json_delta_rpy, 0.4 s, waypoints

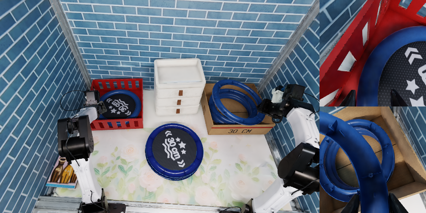R 476 -444 209, 61 -1 -79, -28 -94 -20, 37. L 517 459 66, 60 29 -75, 54 -84 10, 43. Camera -76 72 885, 62 1 -79, 5 -100 3

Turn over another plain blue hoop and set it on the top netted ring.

{"right": {"position": {"x": -62.4, "y": 74.0, "z": 22.2}, "rotation": {"roll": 19.0, "pitch": -9.0, "yaw": 3.9}, "grip": 0.27}, "left": {"position": {"x": -13.6, "y": -12.2, "z": 27.2}, "rotation": {"roll": -2.1, "pitch": 4.8, "yaw": -0.7}, "grip": 0.48}}
